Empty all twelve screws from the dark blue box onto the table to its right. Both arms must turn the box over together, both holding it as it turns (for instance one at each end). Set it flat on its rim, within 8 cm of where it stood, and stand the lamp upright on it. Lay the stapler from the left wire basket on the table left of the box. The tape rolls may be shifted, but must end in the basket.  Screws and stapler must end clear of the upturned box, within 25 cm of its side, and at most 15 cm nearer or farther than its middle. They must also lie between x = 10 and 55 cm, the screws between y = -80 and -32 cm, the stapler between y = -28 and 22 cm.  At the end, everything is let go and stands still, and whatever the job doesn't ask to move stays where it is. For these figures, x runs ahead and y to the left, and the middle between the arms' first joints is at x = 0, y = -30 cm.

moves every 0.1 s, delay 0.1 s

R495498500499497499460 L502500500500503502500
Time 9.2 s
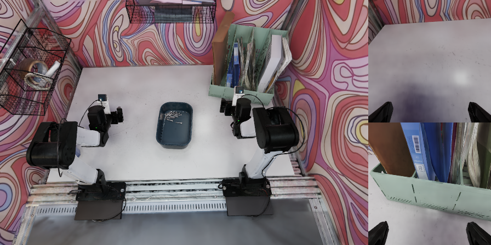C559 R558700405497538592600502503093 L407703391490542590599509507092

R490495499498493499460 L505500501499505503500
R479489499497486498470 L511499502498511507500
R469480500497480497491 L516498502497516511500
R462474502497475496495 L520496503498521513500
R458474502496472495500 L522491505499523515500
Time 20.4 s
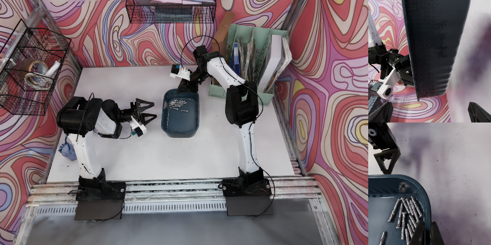C559 R492686404430571494501510599007 L466689380598503521497600499092

L528503491499508500500
L536501491500510500500
L527501496500507500500
L526501500499506501500
L527502503498506501500
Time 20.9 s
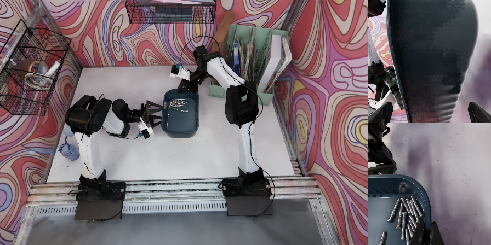C559 R492686404430572494501510599007 L479690375600503508497600500092

L526502505499505501500
L524504502499504501500
L512505502498501501460
L504503505499499501460
L500502506499498500460
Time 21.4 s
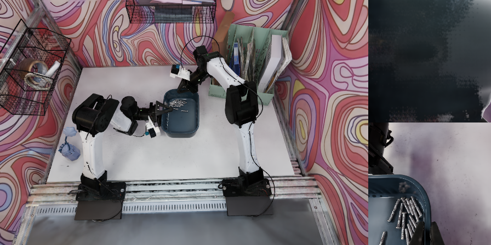C559 R492686404430571493501510599007 L487690375600503499497600499069

L500498506501498500460
L500498507501497500460
L500498507501497500460
R500501500501501499538 L500498506
R500501500501501499538 L499498506
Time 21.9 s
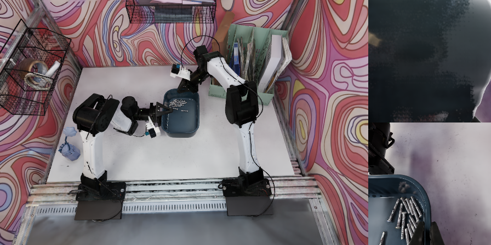C559 R492686404430571494501510599012 L487691375600504499496600498063

R500501500501500499527 L499498505
R501502499 L500496502
R502502498 L500495500503501499490
R502502499 L500496499503501499490
R502501499 L500496499503501499490
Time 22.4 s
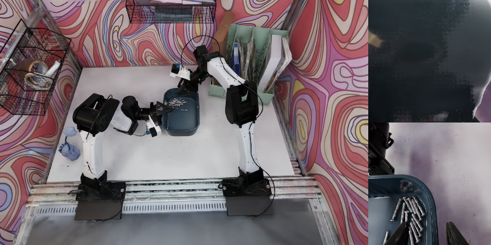C559 R492686404430571494502510600044 L487691377600504502496600496063

R506494499502500501500 L500497498
R511489499504500502500 L500497499
R521479498508499503500 L500497499
R531465500514499506500 L500498499
R527463502514499506500
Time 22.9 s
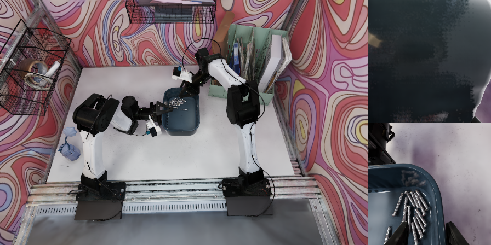C559 R495687403431572494502510599044 L487691377600504502496600498063

R530467500518496508500
R530475497521493509500
R536484492524491511500
R540484494528491512500
R533483495531490512540
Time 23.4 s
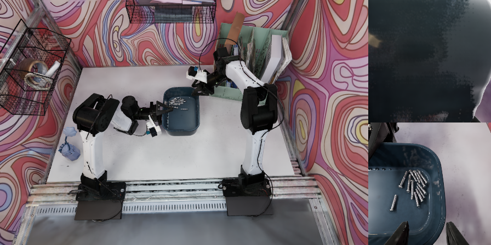C559 R510681401426567506501492600044 L487691377600504501496600498063

R528488495533489510540
R517496493532489509529 L499498501
R508498491532489509509 L499499502
R502495491534489509505
R501490493536489509500
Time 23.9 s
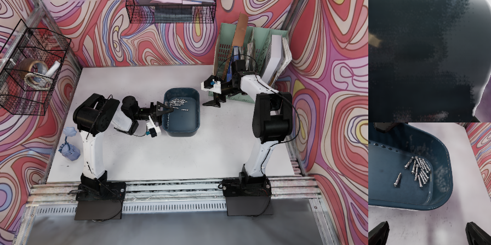C559 R521685396418555517495463593091 L488690376600503499497600499063

R502488495537490509500
R503489495536490509500
R503490494536490509500
R503490493536490509500
R501489492537490509500
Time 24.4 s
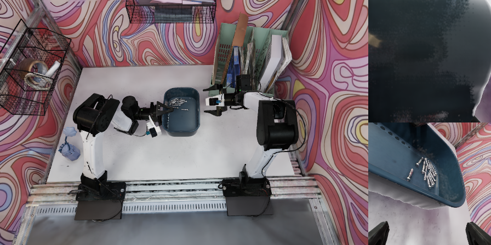C559 R523689390412540525491434575091 L488690376600503500497600499063

R499488491537490508500
R497487491537490507500
R496487491537490507500
R497489491537490507500
R497493490536490507500
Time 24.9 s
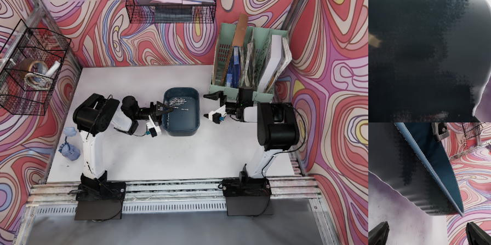C559 R522691385407523528493412546091 L488690376600503500497600499063

R496497489534491506500
R495495487533491506500
R485492486528488506500
R476489486524485505500
R478488489518488503500
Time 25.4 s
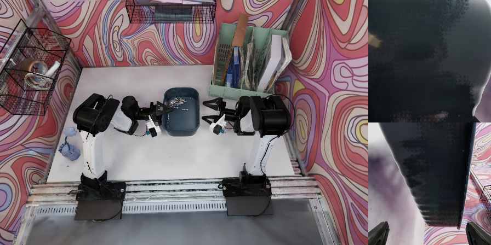C559 R520695381403507523497401516091 L488690376600504500496600499063

R478489491513489502500
R482492496508492502500
R482496498505494501500
R484500499502495501500
R486500499501496501500
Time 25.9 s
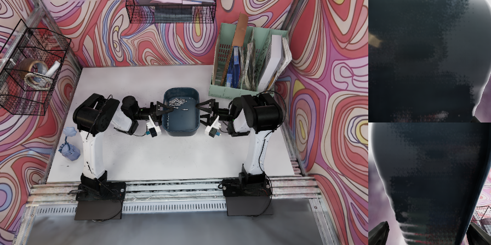C559 R512692376401502511499400502091 L488691376600504500496600499063

R492501503
R493501503
R492501503500499500500
R490501503500498500500
R491501504
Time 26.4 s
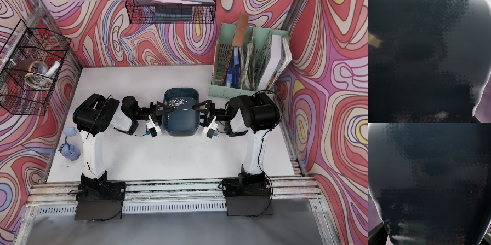C559 R508692375400501506499400501091 L488691376600504500496600499063

R493502505500500500460
R496504506499501500460
R497504507499501500460
R497502506499501500460
R498502506500501500460
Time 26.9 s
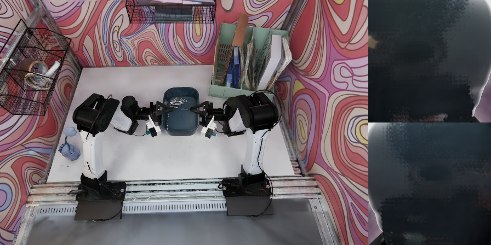C559 R506691374400501504499400501066 L487690377600504501496600499062

R498502506500502500460 L501501498
R498502506
R498502506 L501501498
R499502505 L501500499
R499502504
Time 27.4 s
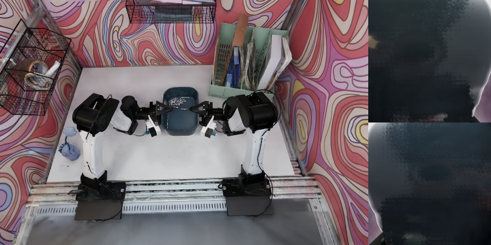C559 R506692375400501504499400502066 L487691377600504502496600499062

R500501503
R500501503
R500500503
R500500503
R500500503
R500500503
R500500503
R500500503
R500500503
R500500502
R500500502
R503499502497502500490 L504498499497501500490
R506498501494503501490 L506497499493502500490
R511496500486505501490 L512494499486504501490
R516493498480507502490 L518491500480507501490
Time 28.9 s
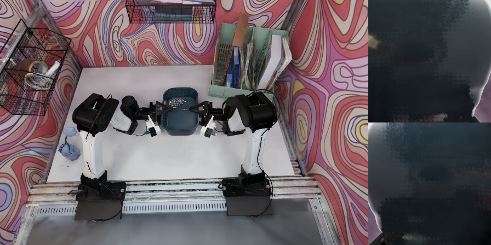C559 R506692375400501505499400506066 L487691377600504501496600495062

R520488497477507502490 L523487501476508501490
R522485496476507503490 L525484501474509501490
R521484496475507503490 L524484502473508501490
R521485496474507503490 L524485502473508502490
R520486497474507503490 L524487503472508502490
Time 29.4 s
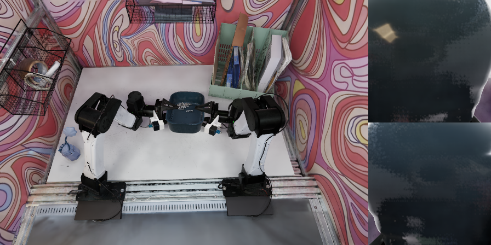C559 R512690373401503514502406534066 L494689377599505491493594468062

R520489498473507504490 L524490503472508503490
R520493497472507505490 L523494503471507504490
R519495497471507506490 L523496502470506505490
R519495497471507506490 L523496502470506506490
R520495497471507507490 L523496503470506506490
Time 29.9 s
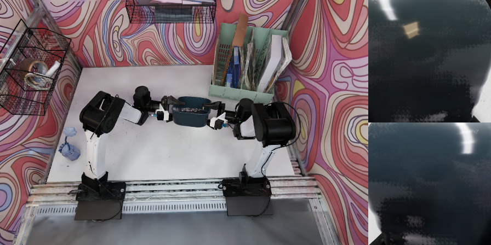C559 R519686372402505521509422561066 L500687378598503480486579440062

R520495497471507507490 L524496503470506507490
R520496497471507507490 L525497503470506507490
R519496498471506507490 L524498504470505507490
R518497499471506508490 L523499505470505508490
R517498500471506508490 L521501506469504508490
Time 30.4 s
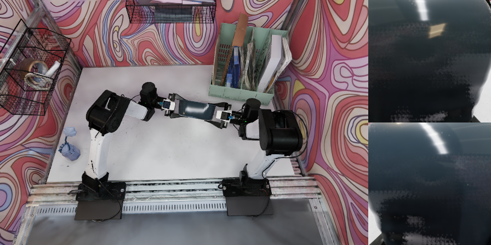C559 R525684372404507527520446582066 L507685379596501471475554420062

R515499501470505509490 L519501508469504509490
R514498502471505509490 L518501508470504509490
R513497503472504509490 L517501509470503509490
R511496502474503509490 L515500507472502509490
R509495500475503509490 L513500505474501509490
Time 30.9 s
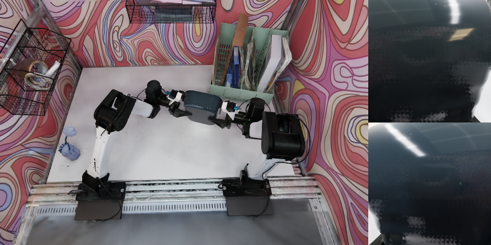C559 R529684374405509531529478593066 L511686381594499465466523409062

R507495498477502508490 L511499504476500509490
R506494498479502508490 L510499503477500508490
R506495498479502508490 L510500504477499508490
R506496498479502508490 L510501504477499509490
R506495499479502508490 L511501504477499509490
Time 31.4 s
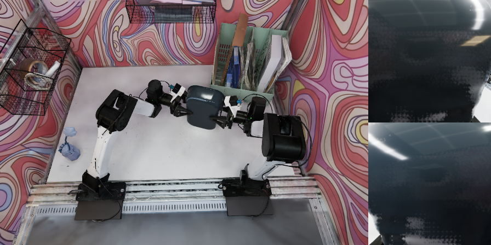C559 R530684373405510530531506595066 L512686380593498463463496407062

R506495499480502508490 L511501504478499508490
R506495499479502509490 L510503504477499509490
R505497498479502509490 L509504504476499509490
R505498498478502509490 L509506503476499509490
R504500498478502509490 L508507503476499509490
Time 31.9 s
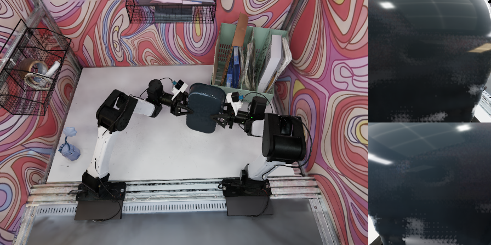C559 R530683373405509529530530590066 L513685380593497462463471412062

R504501497477502509490 L508509503475499509490
R503502497477502509490 L507511502475499510490
R497504498476500509490 L501512502474497510490
R491505498475499509490 L494514501473495510490
R482506499473496509490 L484516500471492510490
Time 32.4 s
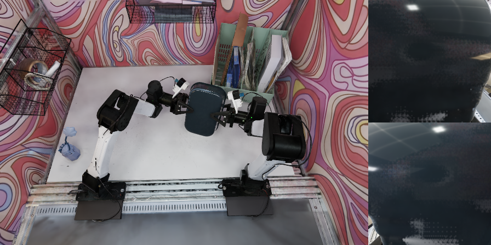C559 R530683373404508527527554580065 L512686379593496463466448422062

R475505501472494508490 L476515499470490510490
R471503503472493508490 L471512500470489510490
R471500506473494508490 L470510502470488510490
R471500508473494508490 L471509503470488509490
R471501508472495507490 L470510503469488509490
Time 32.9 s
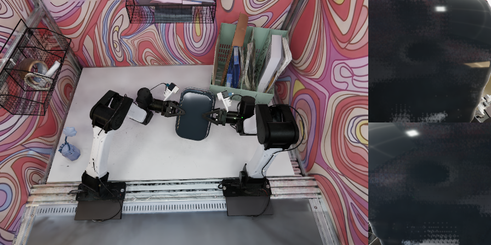C559 R520687372401507513513578561065 L501689376596495473479424439062

R469502510471495506490 L468511505468488509490
R467502511470496505490 L467511507467489508490
R465504513468497504490 L465513509466490508490
R464507513466497504490 L464516509464491507490
R463509512465497503490 L463517508463491507490
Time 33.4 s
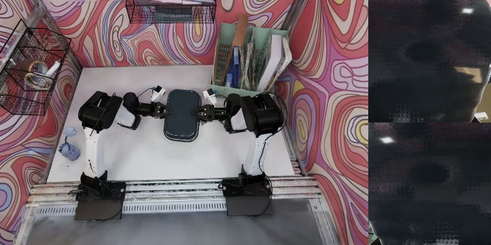C559 R506688375400503500503592538065 L487690376599495487490409461062

R463511511464496503490 L463518507462492507490
R470509508468497502490 L470516505467494506490
R477508506471498501490 L478515504471495505490
R489506503478499500527 L489514502477497503490
R495506502483500499527 L495513501482498503490
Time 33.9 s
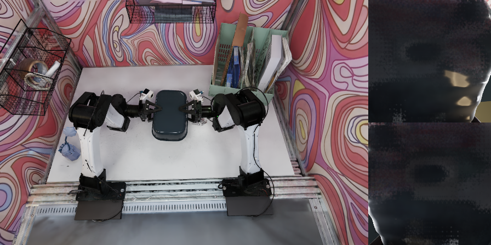C559 R493691379400499495498599512066 L474692378600496497496401488062

R499505501487499499524 L499512500487499502490
R501500494493494499500 L498511501492498501490
R502498490495492500500 L497508502495498501490
R502498488497491500500 L497508502497498501490
R501496486498490500500 L498508502
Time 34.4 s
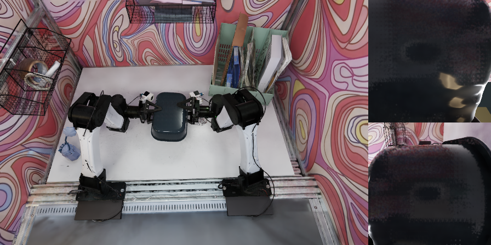C559 R492693383400500503500600500091 L474693377600497497497400500062

R507496486500493499500 L498507502
R513496486500495499500 L498505502
R528494487501502497500 L499504501
R540491488503506496500 L500503500
R535490489504505496500 L500503500
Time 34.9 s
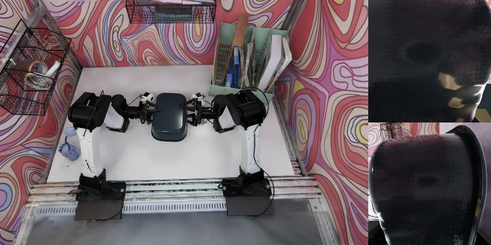C559 R497694381400503504503600494091 L474694377600497498497400501062

R534489495504507496500 L499503500
R534491498502509495500 L498503500499499501490
R530494497500507495500 L498502500
R532490502500510495500 L497501500500498501490
R533489504498511494500 L495498501501497501490
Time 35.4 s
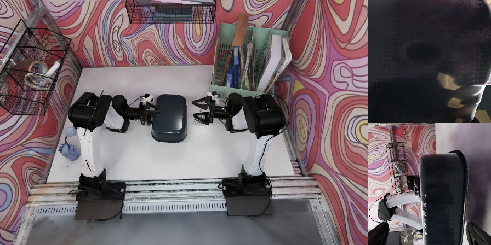C559 R511690383402508519507600494091 L474696377600498499498400503062

R529492502497510495500 L495496501502496501490
R532491501496511495500 L494493502503496501490
R534493498495512494500 L494490502504495501490
R529495496495509495500 L494487503505496501490
R532494492495511494500 L494487503505496501490
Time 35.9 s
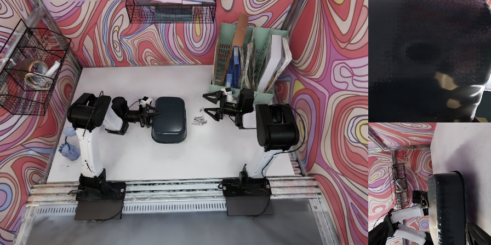C559 R524684389409516538512599489091 L473700376600501504501400506062

R530497489494510494500 L494488503505496501490
R528497488494509495500 L494489502504497501490
R524498486495508496500 L495490502504497501490
R519501485494506496500 L495489502505498501490
R517502484495505497500 L495488501505498500490
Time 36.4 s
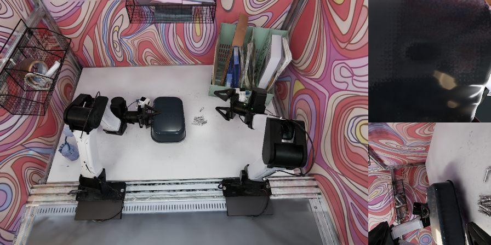C559 R536681389418525551517597480091 L472700377600504509503400506062

R514501485496504497500 L496487501505498500490
R511500486498502498500 L496487501504499500490
R507501487498501498500 L497485502505499500490
R506500488 L497485502505499499490
R505499488500500499500 L497486501505499499490
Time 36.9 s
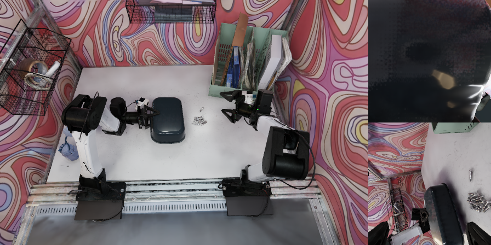C559 R542681387424531556518595473091 L471701377599506511505400506062

R506497488501501499500 L497486501505500499490
R506495488501501499500 L497485501505500499490
R503497489 L497485502505500499490
R500499491 L497484502505500499490
R498500492501497500500 L498486501505500499490
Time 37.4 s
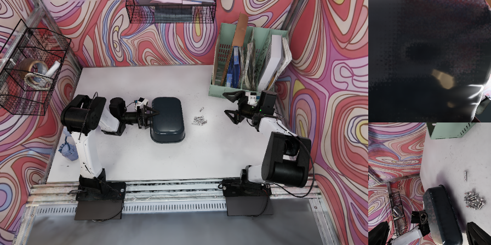C559 R545681385427533559519594470091 L470700377599506513505400506062

R498499492502497500500 L499492500503501499490
R498498493502497500500 L500498498
R498497493503497500500
R498497494503497501500
R497498495502497501500
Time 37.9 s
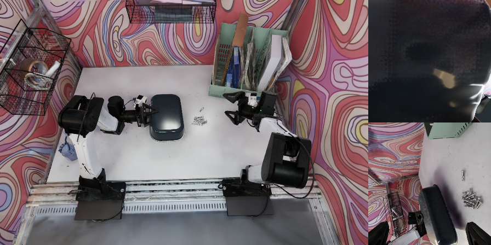C559 R545681384427534559520593470091 L470698377599505513505400502062

R497498496501497501500
R497498498
R498498499
hold
hold
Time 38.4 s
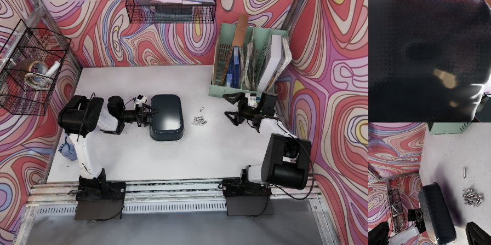C559 R544681383425533558520594472091 L470697377599504512504400501062

L500502500
L500502501
L501506501498499503490
L502509501498499506490
L504514501498499510490
L507515503499499513490
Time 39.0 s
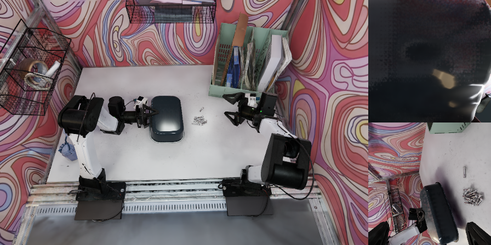C559 R544681383425533557520594472091 L470700376599507512507400504062

L507514505501499512490
L506516504501500509490
L504513501500500506490
L503510501500500504490
L504510502
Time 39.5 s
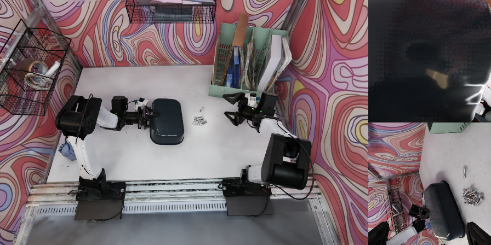C559 R544681383425533557520594472091 L470705377598517513516401505062

L506509503500500507530
L508509503499500511530
L510510503497500516526
L511507502497500519500
L508503501498500516500
